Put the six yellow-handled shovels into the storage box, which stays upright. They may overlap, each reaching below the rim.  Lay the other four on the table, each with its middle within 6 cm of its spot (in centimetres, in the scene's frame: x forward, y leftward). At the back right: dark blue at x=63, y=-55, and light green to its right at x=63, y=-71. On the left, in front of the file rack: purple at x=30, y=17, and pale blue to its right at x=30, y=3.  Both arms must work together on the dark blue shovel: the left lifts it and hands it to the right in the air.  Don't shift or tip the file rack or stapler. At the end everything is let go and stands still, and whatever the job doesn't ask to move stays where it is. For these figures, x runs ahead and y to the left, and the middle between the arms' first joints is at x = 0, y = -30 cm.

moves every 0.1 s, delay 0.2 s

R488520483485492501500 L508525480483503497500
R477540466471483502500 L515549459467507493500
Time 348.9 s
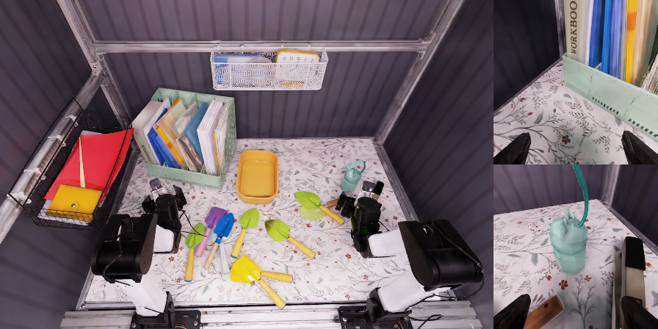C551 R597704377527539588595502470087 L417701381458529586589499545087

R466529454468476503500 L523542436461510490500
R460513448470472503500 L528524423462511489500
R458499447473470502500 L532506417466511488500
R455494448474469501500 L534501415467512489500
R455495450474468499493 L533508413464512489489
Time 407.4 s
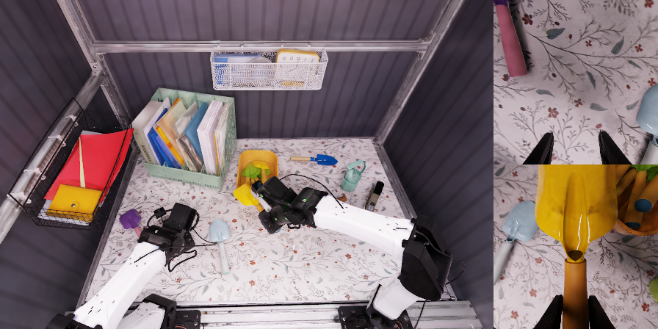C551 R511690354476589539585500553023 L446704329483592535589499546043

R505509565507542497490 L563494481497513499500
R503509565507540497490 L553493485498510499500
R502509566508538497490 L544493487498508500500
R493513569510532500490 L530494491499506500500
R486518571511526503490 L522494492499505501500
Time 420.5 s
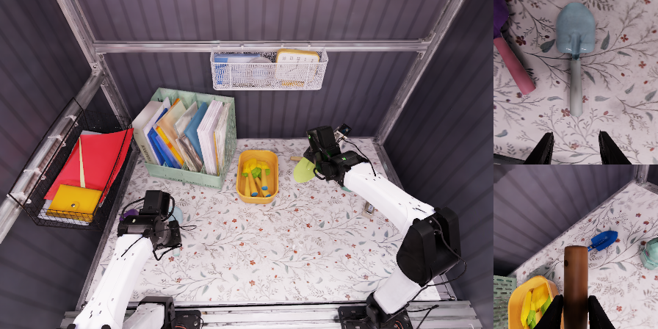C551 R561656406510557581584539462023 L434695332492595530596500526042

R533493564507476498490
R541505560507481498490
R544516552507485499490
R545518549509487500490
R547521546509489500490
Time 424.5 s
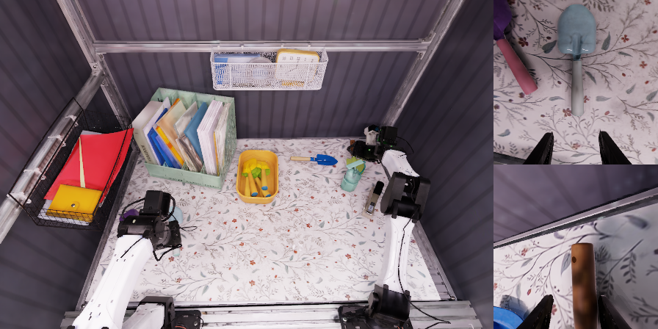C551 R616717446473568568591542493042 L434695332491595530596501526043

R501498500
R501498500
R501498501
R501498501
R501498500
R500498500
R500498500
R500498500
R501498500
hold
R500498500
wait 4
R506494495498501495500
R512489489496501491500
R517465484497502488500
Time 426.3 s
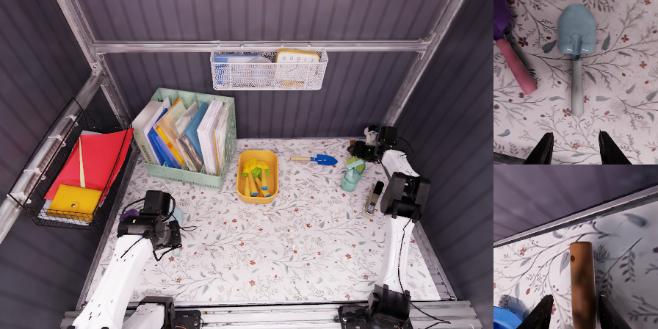C551 R616718446475570568591540492042 L434695332491595530597501526043

R520444481499503487500
R520432477501504488500
R519430474502504489500
R515444475500504491500
R511459478499503493500
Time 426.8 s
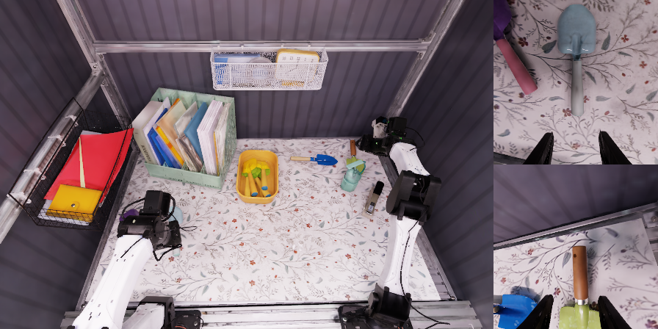C551 R622696440487570570595528490042 L434695332491595530597501526043

R507479484497502496500
R505490487497502497500
R504500490496501499500
R503502493497501499500
R502502494
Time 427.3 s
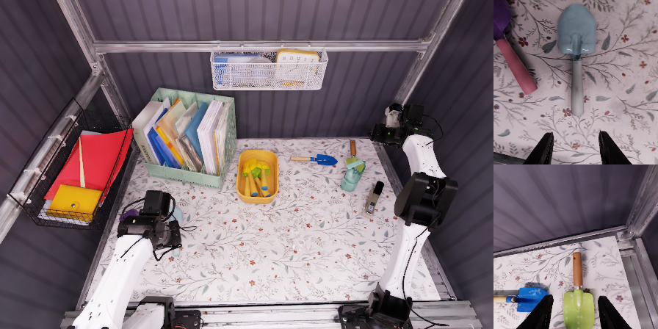C551 R624683436493569572597522488042 L434695332491595530597501526043

R502501495
R502500496
R502499497
R502498498
R501498498
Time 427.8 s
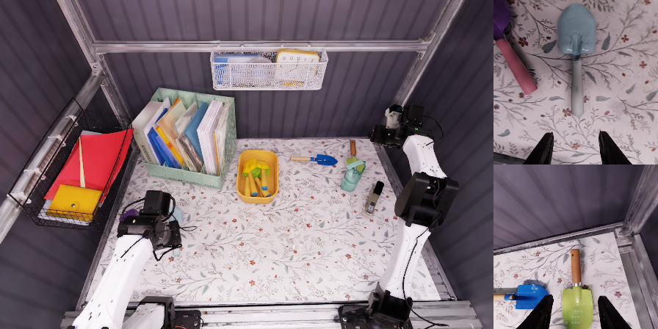C551 R624683435494570571597522487042 L434695332491595530597501526043

R501498499
R500497500
R500498501
hold
R500498501
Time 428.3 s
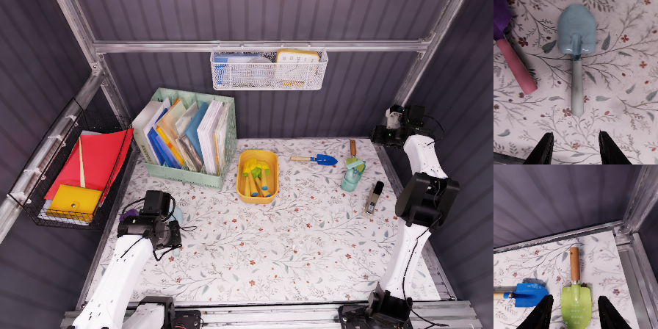C551 R625683434494571570597521487042 L434695332491595530597501526043

R500498501
R500498501
R500498501
R500498501
R500498501
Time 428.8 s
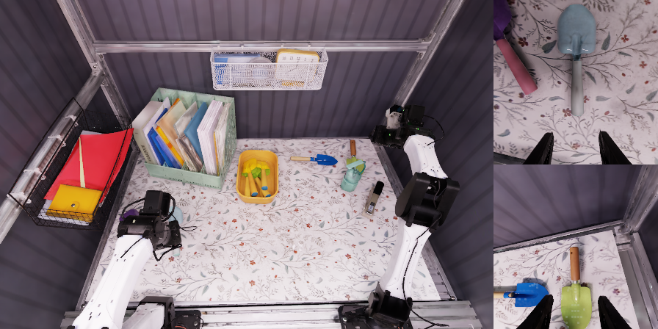C551 R625683434494571570597521487042 L434695332491595530597501526043

R500498501
R500498501
hold
hold
hold
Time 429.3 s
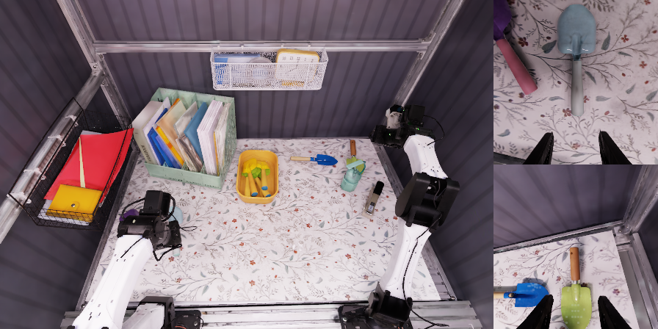C551 R625683434494571571597521487042 L434695332491595530597501526043

hold
hold
hold
hold
hold
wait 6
done
